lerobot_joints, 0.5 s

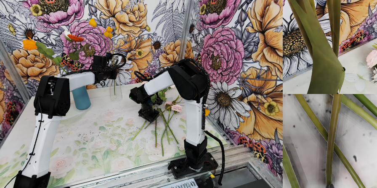R joints 29 105 61 -47 16 84, 291 -198 20, 15 -24 -96, -82 -57 2, 0. L joints -29 134 115 -2 1 -1, 588 -34 212, 81 -47 -35, -50 -87 1, 4. Camera -284 7 633, 80 -20 -57, -25 -97 0
{"right_j1.pos": 29.3, "right_j2.pos": 104.7, "right_j3.pos": 61.4, "right_j4.pos": -46.6, "right_j5.pos": 16.2, "right_j6.pos": 83.8, "right_grip.pos": 0, "left_j1.pos": -29.4, "left_j2.pos": 133.5, "left_j3.pos": 114.7, "left_j4.pos": -1.9, "left_j5.pos": 0.8, "left_j6.pos": -1.3, "left_grip.pos": 4}

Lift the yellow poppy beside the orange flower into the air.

{"right_j1.pos": 30.6, "right_j2.pos": 102.8, "right_j3.pos": 63.4, "right_j4.pos": -51.7, "right_j5.pos": 15.8, "right_j6.pos": 85.6, "right_grip.pos": 23, "left_j1.pos": -29.6, "left_j2.pos": 133.9, "left_j3.pos": 115.4, "left_j4.pos": -3.9, "left_j5.pos": 0.1, "left_j6.pos": -1.4, "left_grip.pos": 0}
